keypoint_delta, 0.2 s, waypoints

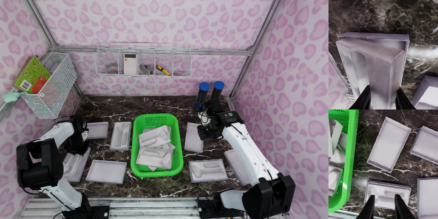R 199 669 400, -7 95 31, 97 0 22, 28. L -450 813 366, -25 96 -11, 97 24 -6, 34. Camera 876, 1 77 64, 100 -1 0

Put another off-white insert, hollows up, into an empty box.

R499500500497500499506500501 L499500502462492508529508504
